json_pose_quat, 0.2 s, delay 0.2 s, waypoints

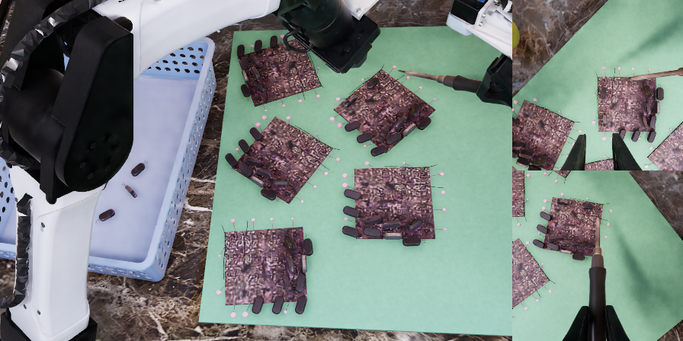R 340 -172 102, 30 39 -87, 80 -60 2, 15. L 397 -5 103, 28 -28 -92, -71 -70 -1, 25. Camera -121 -3 736, 48 14 -87, 7 -99 -12
{"right": {"position": [0.340, -0.172, 0.102], "rotation": [0.107, -0.863, -0.437, -0.231], "gripper": 0.015}, "left": {"position": [0.397, -0.005, 0.103], "rotation": [0.074, 0.903, -0.379, 0.189], "gripper": 0.025}}

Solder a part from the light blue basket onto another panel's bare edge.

{"right": {"position": [0.335, -0.174, 0.108], "rotation": [0.112, -0.862, -0.437, -0.234], "gripper": 0.000}, "left": {"position": [0.354, 0.070, 0.132], "rotation": [0.066, 0.902, -0.396, 0.161], "gripper": 0.026}}
